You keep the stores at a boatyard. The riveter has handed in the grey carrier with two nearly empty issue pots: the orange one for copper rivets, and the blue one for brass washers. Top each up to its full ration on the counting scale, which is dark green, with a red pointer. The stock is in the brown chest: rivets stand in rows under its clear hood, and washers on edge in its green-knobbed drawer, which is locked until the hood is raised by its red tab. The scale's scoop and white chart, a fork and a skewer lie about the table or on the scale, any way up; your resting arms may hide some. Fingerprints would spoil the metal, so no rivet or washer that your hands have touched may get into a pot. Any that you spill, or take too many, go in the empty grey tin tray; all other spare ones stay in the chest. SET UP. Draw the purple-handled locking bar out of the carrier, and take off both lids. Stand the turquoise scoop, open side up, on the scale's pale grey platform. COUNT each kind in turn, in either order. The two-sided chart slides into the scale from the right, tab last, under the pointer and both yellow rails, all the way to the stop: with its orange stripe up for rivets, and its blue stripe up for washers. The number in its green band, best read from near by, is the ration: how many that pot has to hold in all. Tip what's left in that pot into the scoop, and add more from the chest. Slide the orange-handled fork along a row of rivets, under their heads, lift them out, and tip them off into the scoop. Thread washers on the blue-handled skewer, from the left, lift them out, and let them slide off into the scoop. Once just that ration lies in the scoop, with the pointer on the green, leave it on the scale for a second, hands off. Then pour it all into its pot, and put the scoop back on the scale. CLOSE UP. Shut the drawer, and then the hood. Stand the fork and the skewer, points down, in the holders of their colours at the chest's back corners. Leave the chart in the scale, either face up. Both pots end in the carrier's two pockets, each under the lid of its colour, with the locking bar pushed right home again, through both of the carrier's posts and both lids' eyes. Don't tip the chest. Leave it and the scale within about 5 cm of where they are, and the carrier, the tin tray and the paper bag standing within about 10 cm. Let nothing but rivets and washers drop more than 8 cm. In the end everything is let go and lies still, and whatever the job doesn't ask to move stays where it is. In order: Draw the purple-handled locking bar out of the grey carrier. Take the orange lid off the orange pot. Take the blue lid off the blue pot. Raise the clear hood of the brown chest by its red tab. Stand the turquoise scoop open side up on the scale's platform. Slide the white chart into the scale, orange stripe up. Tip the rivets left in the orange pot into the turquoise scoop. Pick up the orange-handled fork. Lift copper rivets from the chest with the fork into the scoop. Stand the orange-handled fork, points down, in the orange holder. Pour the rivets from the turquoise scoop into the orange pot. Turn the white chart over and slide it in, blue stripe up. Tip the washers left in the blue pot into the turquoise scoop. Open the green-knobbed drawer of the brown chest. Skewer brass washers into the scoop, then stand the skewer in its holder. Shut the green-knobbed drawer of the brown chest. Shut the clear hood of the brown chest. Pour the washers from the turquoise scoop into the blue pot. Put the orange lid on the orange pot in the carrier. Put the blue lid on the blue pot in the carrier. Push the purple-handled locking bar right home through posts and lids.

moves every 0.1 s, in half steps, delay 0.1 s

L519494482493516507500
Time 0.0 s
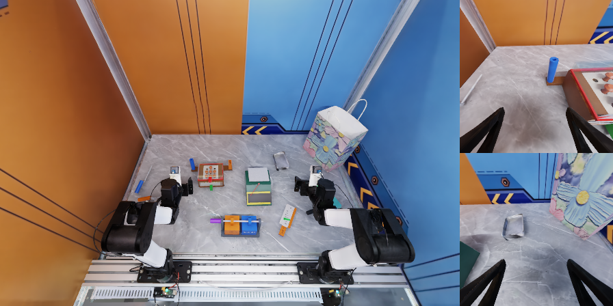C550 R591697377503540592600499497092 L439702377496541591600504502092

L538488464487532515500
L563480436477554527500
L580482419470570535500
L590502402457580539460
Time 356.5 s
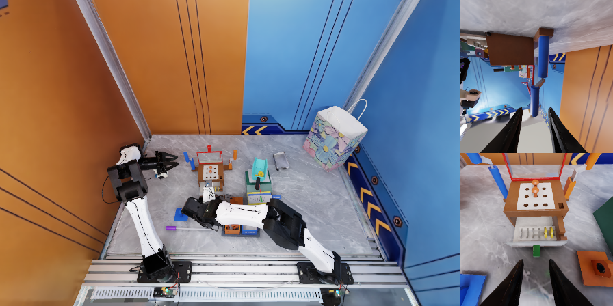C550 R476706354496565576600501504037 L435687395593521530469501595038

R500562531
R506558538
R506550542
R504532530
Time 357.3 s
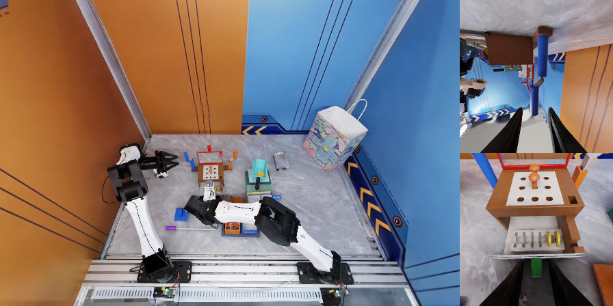C550 R476715360497564577600500504037 L435686396593521530469500595038

R500510502
R502512500
R504512499
R504510501498500498462
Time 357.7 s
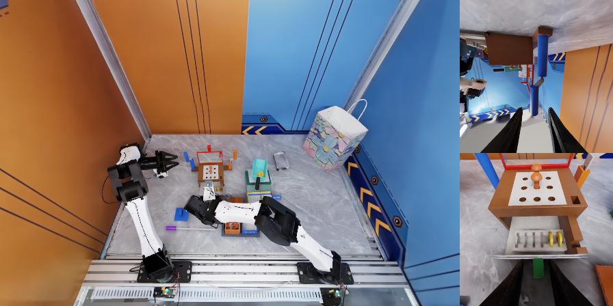C550 R475715360496564577600500505037 L435686396593521530469500595038

R502504502498500500462
R500502500500500500484
R500502500500500500487
R500502500500500500487
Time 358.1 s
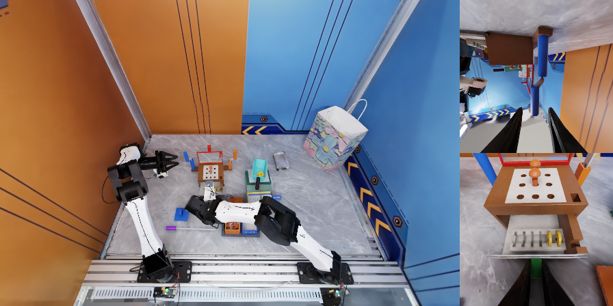C550 R476716360496564577600500505014 L435686396593521530469500595038

R500502500500500500487
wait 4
R499502516
R498502533
R498502549
R496502560
R497502556
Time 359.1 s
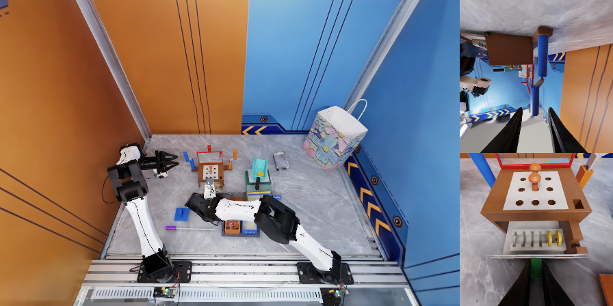C550 R476716364496564577600500505014 L435686396593521530469500595038

R497502547
R497502535
R498502531
R497502527
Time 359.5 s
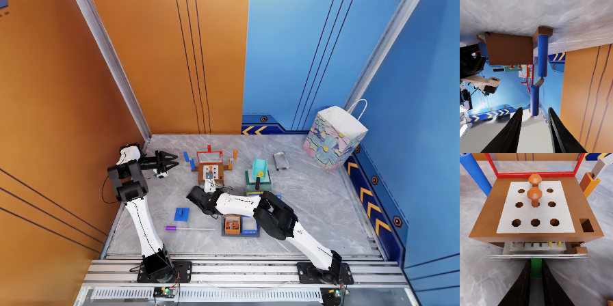C550 R475716371496564577600500505014 L435686396593521530469500595038

R497502525
R498502519
R498502513
R499502506
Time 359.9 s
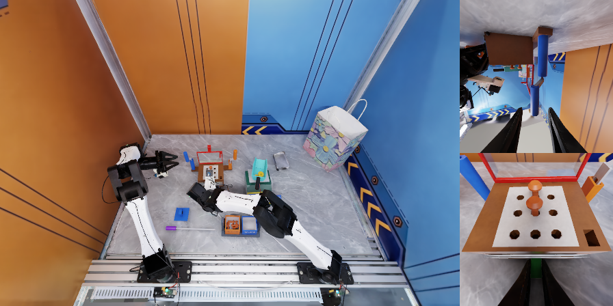C550 R475716374496564577600500505014 L435686396593521530469500595038

R499502506
R499502506
R499502506
R499502506498500500523
R499502506498500500523
R499502506500500500519
R498494500
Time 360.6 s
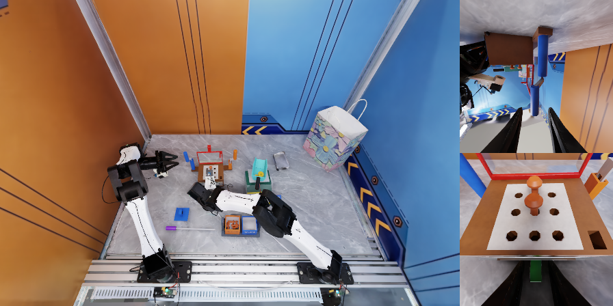C550 R475717374496565576600500505035 L435686396593521530469500595038

R498494500
R498494500
R498494500
R498494500
R498494502
R498494500
R500494500
R500494500
R500494500
R500496500
R500494500
R500496500
R500496500
R500496500
R500496500
R500496500
R500496500
R500496500
R500496500
hold
R500496502
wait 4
R498482480 L506476499511504512500
R498466458 L512450500521508524500
R504454450498500500500 L516408499539514543500
R507442445 L518366500559516560500
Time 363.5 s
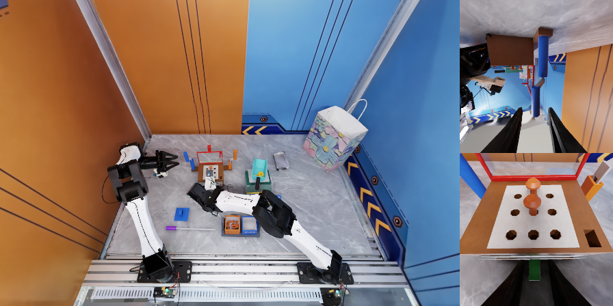C550 R476716373498564577600499504035 L436685395593525528472497596038

R525428464492502500500 L519348502569518570500
R548426486487506496500 L521352504572518573500
R577416509485512495500 L526378505568520576500
R601408525483516495500 L532402506566520576500
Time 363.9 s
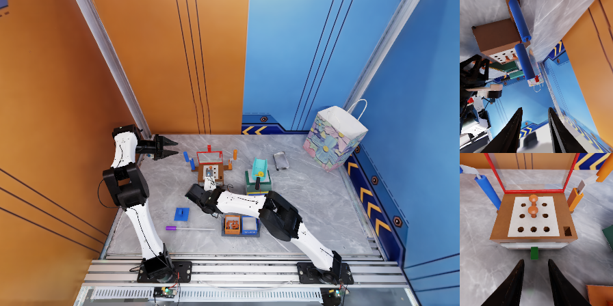C550 R477706369498564577600499504035 L441661395585543530488460591038

R615400546484522501500 L540420508564524577500
R617400554487524507500 L547426509567526578500
R616412558489524508500 L555434511567532580500
R612422559491522508500 L561446508567536580500
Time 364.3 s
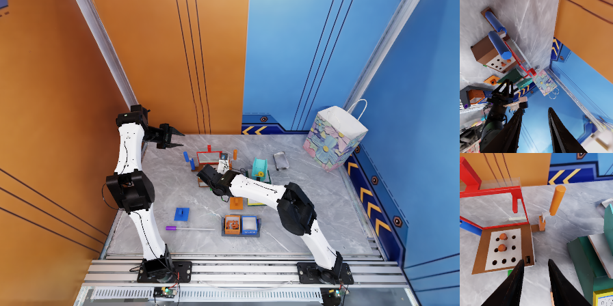C550 R495690380508565576599501489035 L451649394572562533518439577038

R616434558489520506500 L561460510565542581500
R620440557489518504500 L559474509563544581500
R626454558487514507500 L552488514560544584500
R628464558487512509500 L546498515558544586500
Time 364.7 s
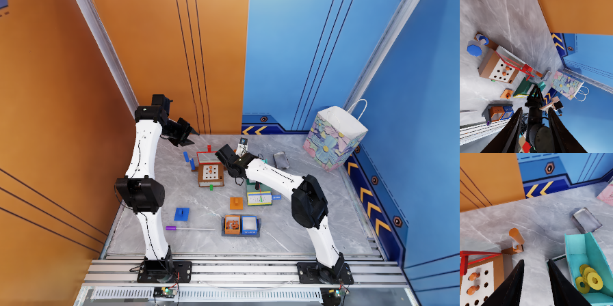C550 R515682393519565573596502473035 L466647391555576533556436553038

R616478558493508514500 L532512526559540588500
R603492557498506519500 L520522537559538590500
R568500545502502520500 L504544550557534591500
R538496537506498519500 L495554564557530592500
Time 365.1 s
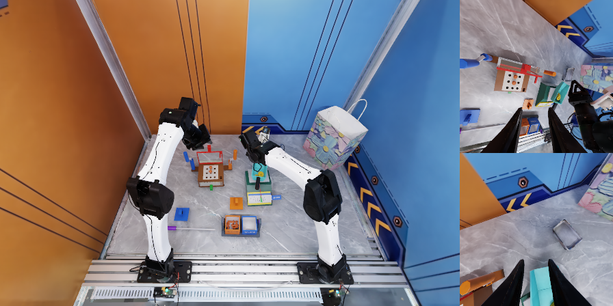C550 R539679405525566570592506461035 L476655389531588535588459524038

R506488519506494517500 L486546570553522581500
R485484505503490514500 L484526573553516569500
R479484496500488512500 L483488567548508543500
R482484491498490509500 L480468555540504525500
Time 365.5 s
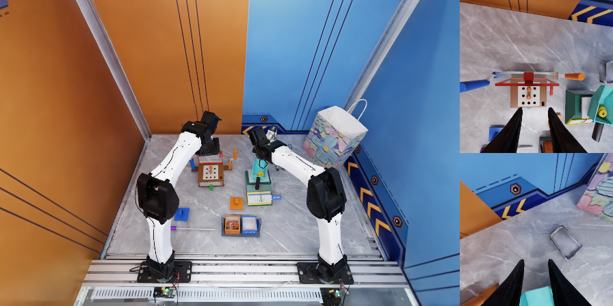C550 R544680410524565572591511459035 L478671392502590544600495504038

R484486489498490509500 L483456546533500512500
R485486489497490507500 L487458535526500507500
R488488490497492507500 L489462529523500503500
R492494491497496505500 L491462526521500504500
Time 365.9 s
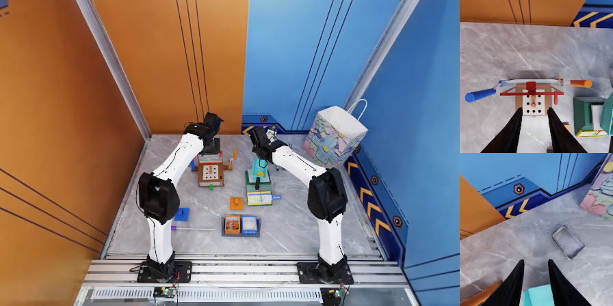C550 R543678410521565573591513462035 L477670395499587549600499503038

R495504495 L492466522519498502500
R499510494 L495474517514498499500
R499508496 L498486513510498498500
R500506498 L500498508
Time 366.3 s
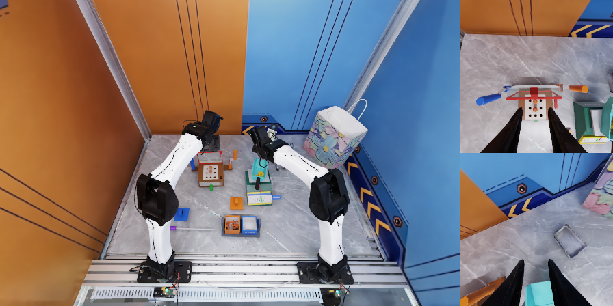C550 R542677409518566572592515463035 L476665397498583555600500504038

R500504500 L501504504
R498504500 L500504500
L502504500
L502504498
